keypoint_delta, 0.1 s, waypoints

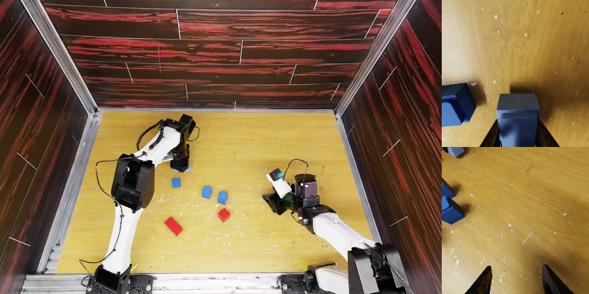R 202 894 382, -48 68 56, 80 6 60, 53. L -132 942 513, -1 100 -2, -1 2 100, 31. Camera 970, 2 84 54, 100 -3 0

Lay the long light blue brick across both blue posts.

R516506502477481488468473512 L511455490501500471500501533
